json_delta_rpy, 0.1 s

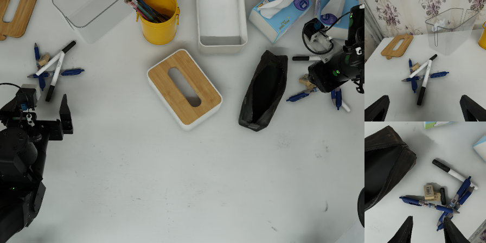R 450 -331 104, 23 6 -97, 52 -85 7, 38. L 383 304 107, 93 5 -37, 0 -99 -13, 89. Camera 153 6 868, 23 -2 -97, 0 -100 2

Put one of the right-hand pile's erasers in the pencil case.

{"right": {"position": {"x": 1.7, "y": -2.1, "z": -1.5}, "rotation": {"roll": 0.0, "pitch": 0.2, "yaw": 0.7}, "grip": 0.42}}
